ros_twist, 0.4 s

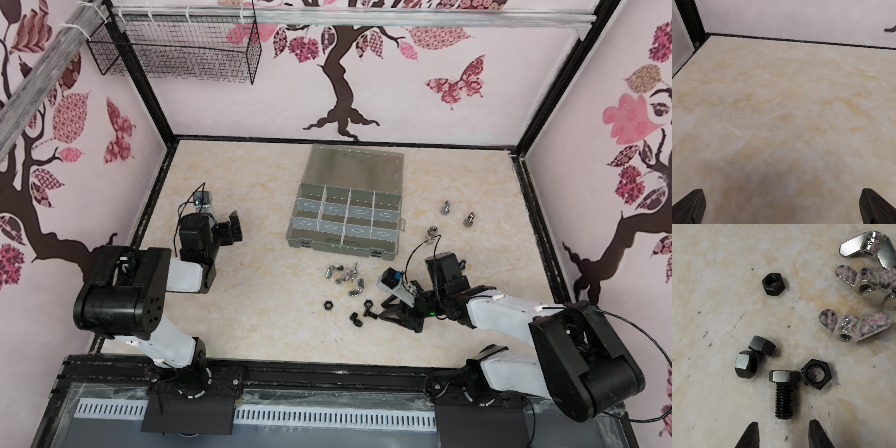R 162 -114 44, 8 76 -64, 93 -29 -22, 26. L 387 321 93, 91 10 -39, 12 -99 1, 88. Camera -161 0 897, 55 1 -83, 3 -100 0

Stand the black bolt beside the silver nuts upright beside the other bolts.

right_twist: {linear: {x: -0.003, y: 0.017, z: -0.034}, angular: {x: 0.00, y: -0.01, z: -0.01}}
right_gripper: {position: 0.026}
left_twist: {linear: {x: 0.000, y: 0.000, z: 0.000}, angular: {x: 0.00, y: 0.00, z: 0.00}}
left_gripper: {position: 0.088}
